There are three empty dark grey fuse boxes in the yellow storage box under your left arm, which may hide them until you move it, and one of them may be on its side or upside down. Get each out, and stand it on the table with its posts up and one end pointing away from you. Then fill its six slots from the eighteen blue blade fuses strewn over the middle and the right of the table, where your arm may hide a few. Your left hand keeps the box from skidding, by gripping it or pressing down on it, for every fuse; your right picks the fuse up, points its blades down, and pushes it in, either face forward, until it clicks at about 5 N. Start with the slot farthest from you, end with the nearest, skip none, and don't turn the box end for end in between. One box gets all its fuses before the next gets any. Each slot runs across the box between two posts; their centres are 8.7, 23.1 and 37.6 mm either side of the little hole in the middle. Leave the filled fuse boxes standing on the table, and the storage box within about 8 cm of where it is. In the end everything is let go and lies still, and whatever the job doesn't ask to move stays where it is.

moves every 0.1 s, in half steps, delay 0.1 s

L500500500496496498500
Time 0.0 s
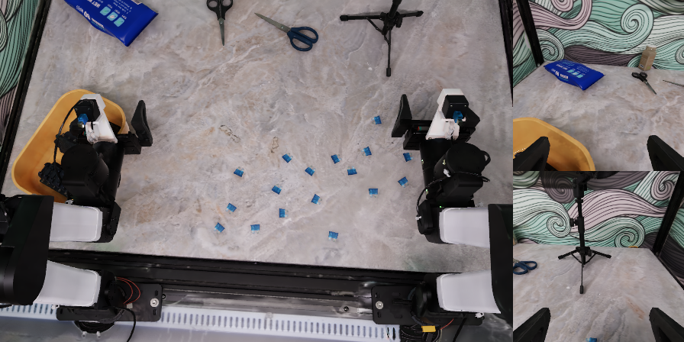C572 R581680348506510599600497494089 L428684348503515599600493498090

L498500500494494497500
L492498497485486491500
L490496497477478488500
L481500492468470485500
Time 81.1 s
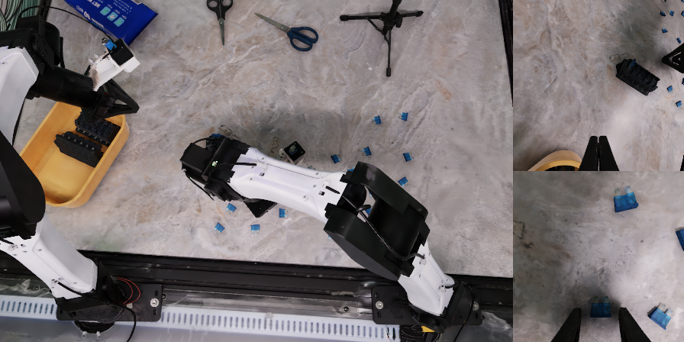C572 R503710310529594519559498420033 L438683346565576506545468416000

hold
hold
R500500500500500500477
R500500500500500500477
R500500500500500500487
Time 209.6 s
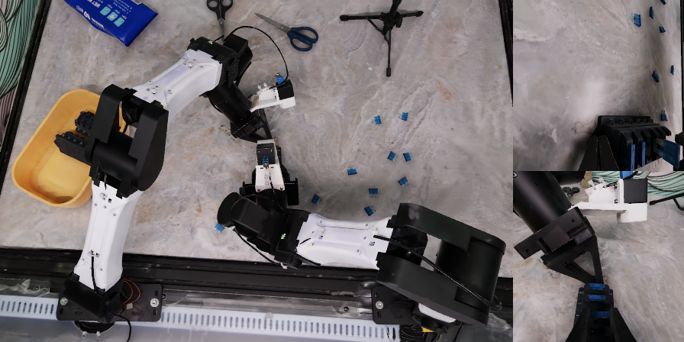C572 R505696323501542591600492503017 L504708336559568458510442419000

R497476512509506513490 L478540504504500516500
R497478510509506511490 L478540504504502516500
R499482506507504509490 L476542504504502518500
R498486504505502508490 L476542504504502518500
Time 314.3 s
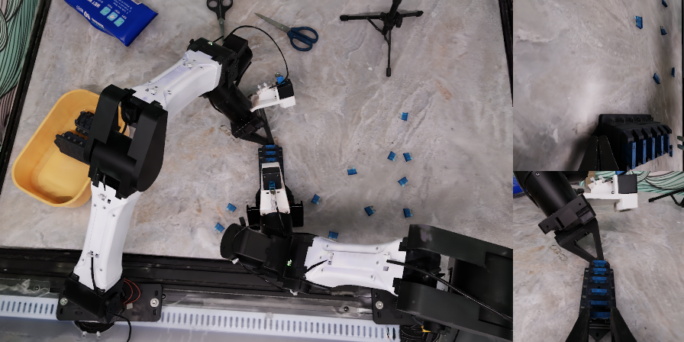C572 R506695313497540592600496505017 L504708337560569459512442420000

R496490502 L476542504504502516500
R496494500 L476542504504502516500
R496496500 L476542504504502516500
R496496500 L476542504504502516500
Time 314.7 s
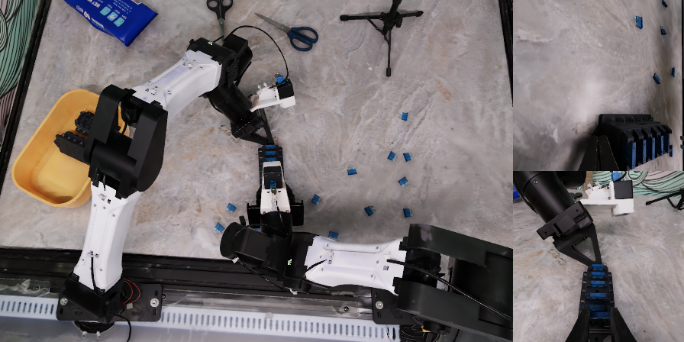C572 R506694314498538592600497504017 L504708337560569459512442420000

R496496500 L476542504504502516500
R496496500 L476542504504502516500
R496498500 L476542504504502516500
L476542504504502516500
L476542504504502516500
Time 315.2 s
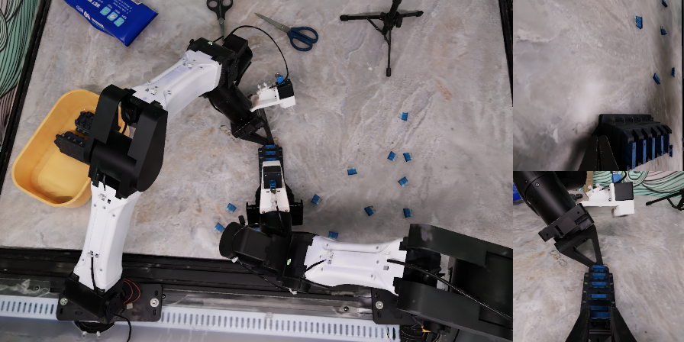C572 R506694314498538593600498503017 L504708337560569459512442420000

L476542504504502516500
L476542504504502516500
R500502498 L476542504504502516500
R498504498 L476542504504502516500
R500510498498498496490 L476542504504502516500
R500512498 L476542504504502516500
R500516498497498494490 L476542504504502516500
R502520496497498492490 L476542504504502516500
R500522496497498492490 L476542504504502516500
R500522496497498492490 L476542504504502516500
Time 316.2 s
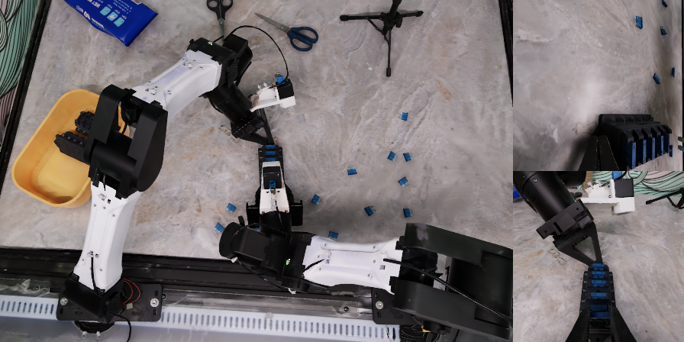C572 R506695314498538592600496503017 L504708337560569459512442420000

R500520496495498494490 L476542504504502516500
R500520496495498494490 L476542504504502516500
R498516496496498496490 L476542504504502516500
R498518496494496497490 L476542504504502516500
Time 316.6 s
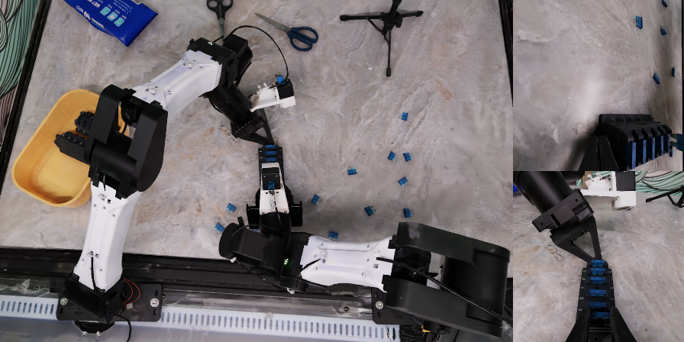C572 R506697314499539592600495503017 L504708337560569459512442420000

R500516496494496497490 L476542504504502516500
R500516496496496496490 L476542504504502516500
R500516496496496496490 L476542504504502516500
R500516496496496496490 L476542504504502516500
R500516496496496496490 L476542504504502516500
R500516496496496496490 L476542504504502516500
R500516496496496496490 L476542504504502516500
R500516496496496496490 L476542504504502516500
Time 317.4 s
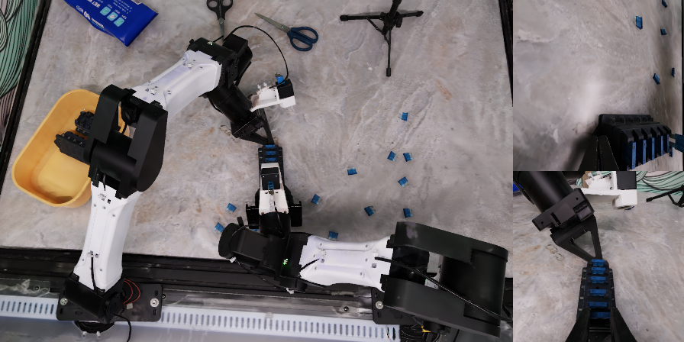C572 R506697314499539592600495503017 L504708337560569459512442420000

R502514496496498496490 L476542504504502518500
R502514496496498496490 L476542502504502518500
R504512498496498496490 L476542502504502518500
R504502500 L476542502504502516500
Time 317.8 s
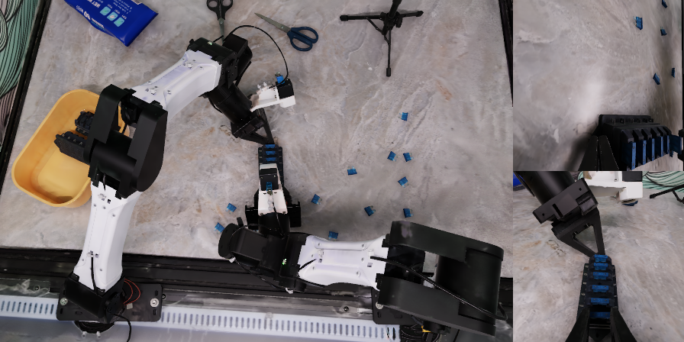C572 R505699313498540591600494505017 L504708337560569459511442420000

R506500497 L476540502504502516500
R506500497 L476540502504502516500
R506498499500500498504 L476540502504502516500
R508498499502502498500 L478540502504502516500
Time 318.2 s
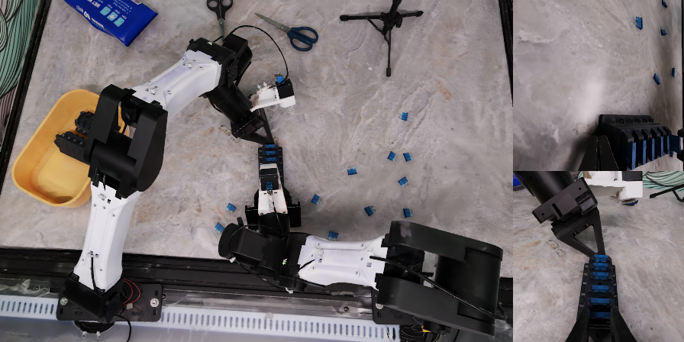C572 R505699313498540591600494504017 L504708337560569459511442420000

R508496499506504497514 L478540502504502516500
R510496501508504497500 L476540502504502516500
R508492501508504497508 L476540502504502516500
R502484504508504501500 L476540502504502516500
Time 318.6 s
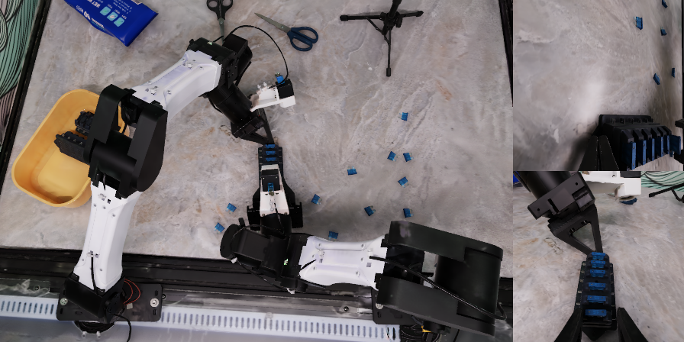C572 R507700313499541591600493504029 L504708337560569459511442420000

R496462504509504505500 L478540502504502516500
R496444504511504507500 L478540502504502516500
R496428504509504505500 L476540502504502516500
R497416506507506505500 L476540502504502516500
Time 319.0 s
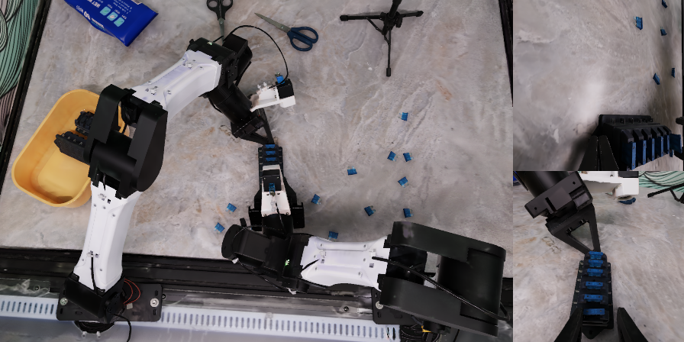C572 R507699313499541591600492504029 L504708337560568459511442420000

R495422507496510504500 L476540502504502516500
R496436504488512505500 L476540502504502516500
R502458502473516509500 L478540502504502516500
R512476501463520510500 L478540502504502516500
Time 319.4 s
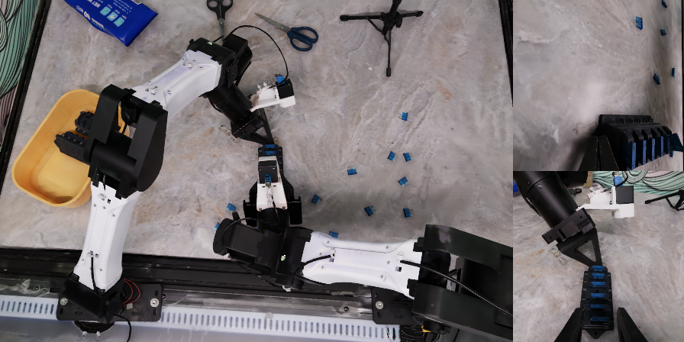C572 R505690313501545590600493503029 L504708337560568459511442420000

R516484498455522512500 L476540502504502516500
R516490494451524513500 L476540502504502516500
R515498490449524513500 L476540502504502516500
R513502489449524511500 L478540502504502516500
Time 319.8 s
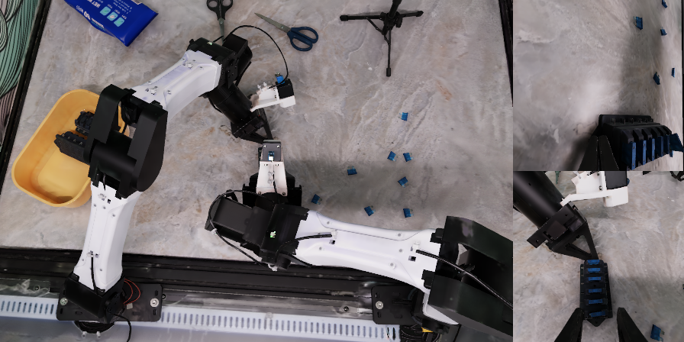C572 R506688314506564577600498494029 L504708337560568459511442420000

R513510489449522511500 L478540502504502516500
R511516487447522509500 L476540502504502516500
R509518487447522509500 L476540502504502516500
R503516488447520509500 L476540502504502516500
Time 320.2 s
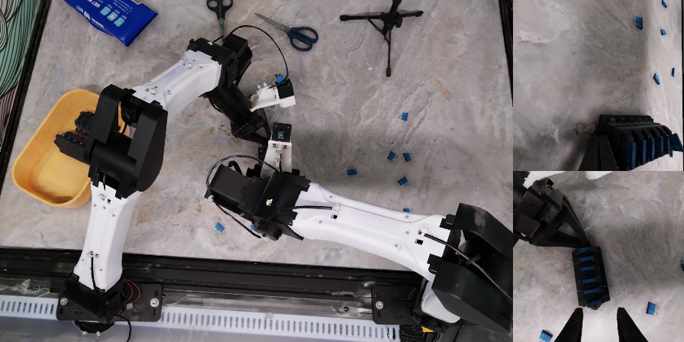C572 R508690313510582557598500483029 L504708337560568459511442420000

R501514488447520509500 L476540502504502516500
R499512490447520509500 L478540502504502516500
R495510490449520511500 L476540502504502516500
R495510488447520511500 L478540502504502516500
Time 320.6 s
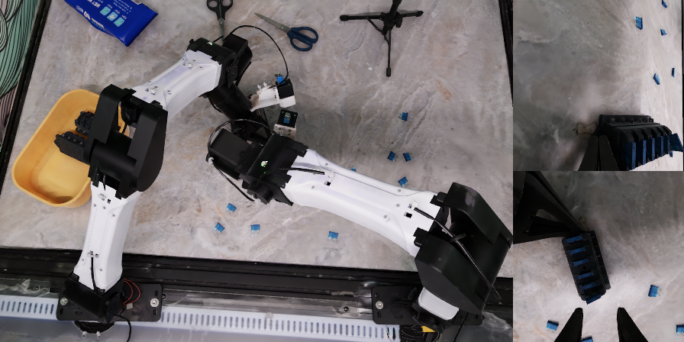C572 R508692313509594532596500473029 L504708337560568459511442420000

R491510489451518509500 L478540502504502516500
R489508489453518509500 L476540502504502516500
R489508489466514505500 L476540502504502516500
R491508491476510502500 L476540502504502516500
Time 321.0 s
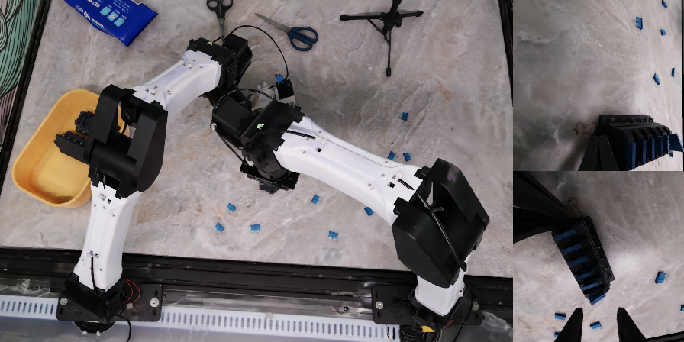C572 R506695314506600508593497464029 L504708337560568459511442420000

R493504493486506501500 L476540502504502516500
R492504499492504501500 L476540502504502516500
R492506505 L478540502504502516500
R495504509 L478540502504502516500
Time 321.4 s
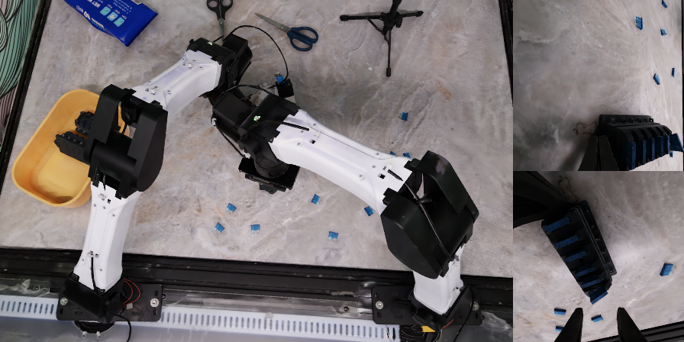C572 R505697312505600499593495463029 L504708337560568459511442420000

R495502511 L476540502504502516500
R495500511 L476540502504502516500
R495498513 L476540502504502516500
R495498513 L476540502504502516500
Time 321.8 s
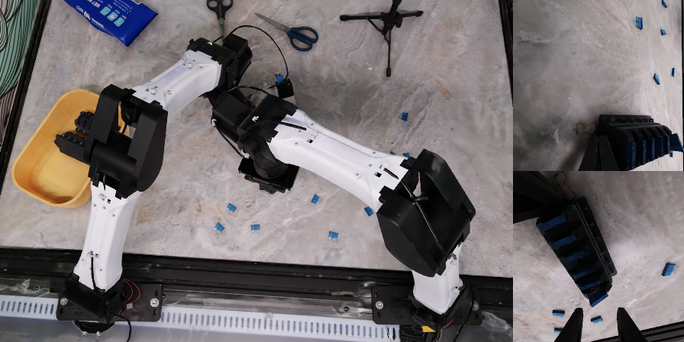C572 R505698311505600498593494463029 L504708337560568459511442420000

R495498513 L476540502504502516500
R495498513 L476540502504502516500
R495498513 L476540502504502516500
R495496511 L476540502504502516500
R499496508 L478540502504502516500
R501498506 L476540502504502516500
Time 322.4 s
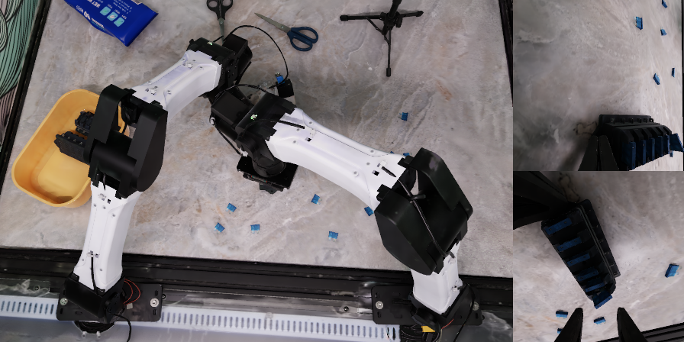C572 R504698312504600498592495462029 L504708337560568459511442420000

R502500504 L476540502504502516500
L478540502504502516500
L476540502504502516500
L476540502504502516500
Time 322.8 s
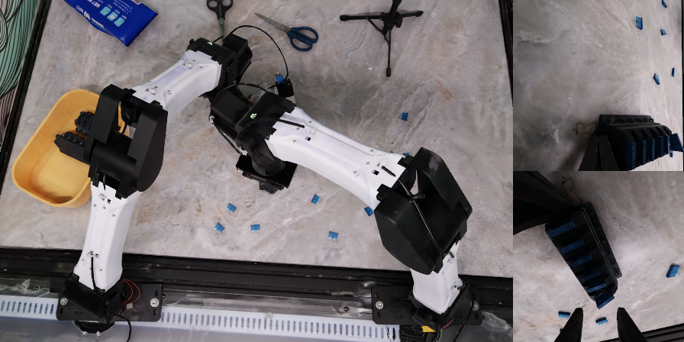C572 R504697313504600499592495461029 L504708337560568459511442420000

L476540502504502516500
L478540502504502516500
L476540502504502516500
R502498498 L476540502504502516500
R504498498 L478540502504502516500
R504498500 L478540502504502516500
R506496499 L476540502504502516500
R504496500 L476540502504502516500
R504498500 L476540502504502516500
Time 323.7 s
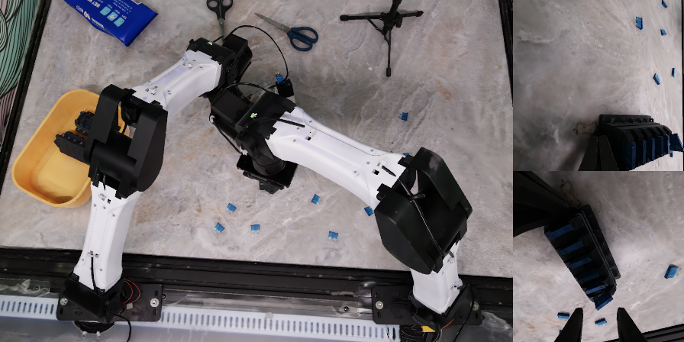C572 R505697313505600499592495461029 L504708337560568459511442420000

R502496500 L476540502504502516500
L476540502504502516500
L476540502504502516500
L478540502504502516500
L478540502504502516500
L476540502504502516500
R500498500500500500481 L476540502504502516500
R502500500500500500481 L476540502504502516500
R502502500500500498487 L478540502504502516500
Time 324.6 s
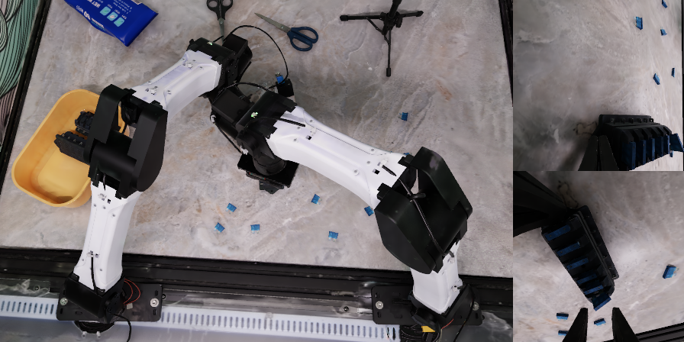C572 R505697313505600498592494461016 L504708337560568459511442420000

R502504500 L476540502504502516500
R502508498 L476540502504502516500
R502510498500500496500 L476540502504502516500
R502512498 L476540502504502516500
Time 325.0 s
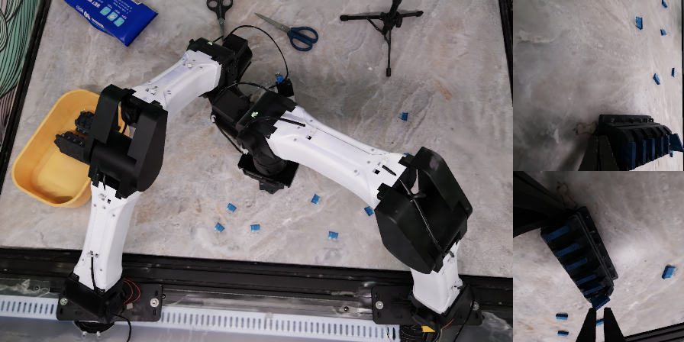C572 R505697313506600499592494461006 L504708337560568459511442420000

R502514498498500496500 L478540502504502516500
R503524494495500494500 L478540502504502516500
R505530491493500493500 L476540502504502516500
R513552485489500489500 L476540502504502516500
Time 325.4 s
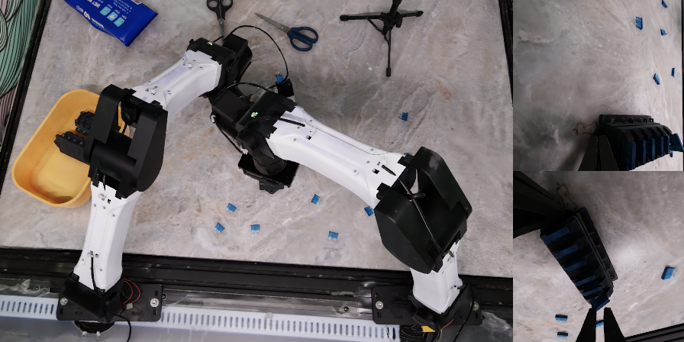C572 R506698313507600499592493461006 L504708337560568459511442420000

R518566480486500485500 L476540502504502516500
R520564478486500485500 L476540502504502516500
R524574476484500483500 L476540502504502516500
R527584471482500482500 L476540502504502516500
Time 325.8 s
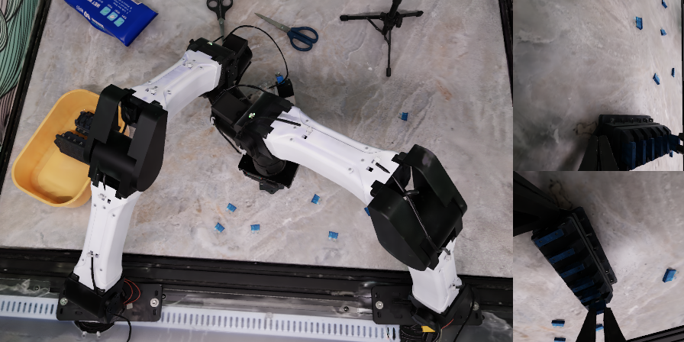C572 R506700313508600497592492461006 L504708337560568459511442420000

R531590469480500480500 L476540502504502516500
R533596467480500478500 L476540502504502516500
R535600464478500476500 L476540502504502516500
R535600464478500478500 L476540502504502516500
R535604464478500476500 L476540502504502516500
R536608462478500476500 L476540502504502516500
R538612460475500474500 L476540502504502516500
R540614458475500474500 L476540502504502516500
R540612458475500474500 L478540502504502516500
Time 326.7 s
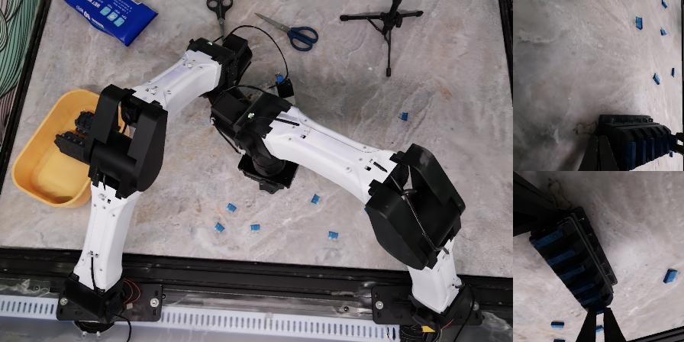C572 R506701313509600497592491461005 L504708337560568459511442420000

R540604460478500476500 L476540502504502516500
R540604460478500476500 L476540502504502516500
R540604460478500476500 L476540502504502516500
R540604460478500476500 L476540502504502516500
R540604460476500476500 L476540502504502516500
R540604458476500476500 L476540502504502516500
R540604460478500476500 L476540502504502516500
R534594462480500478500 L476540502504502516500
R531584467482500482500 L476540502504502516500
R520554476489500489500 L476540502504502516500
R507522487494500497500 L476540502504502516500
R511488489498500498500 L476540502504502516500
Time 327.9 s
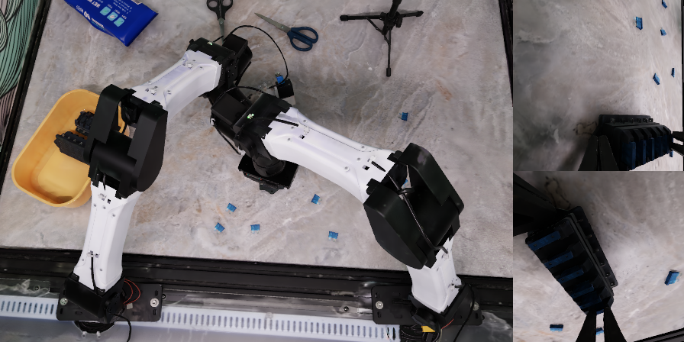C572 R506701313509600497592491461005 L504708337560568459511442420000

R517456490500500500500 L476540502504502516500
R538428500498506498500 L476540502504502516500
R559404510498512498500 L476540502504502516500
R567398532500520500500 L476540502504502516500
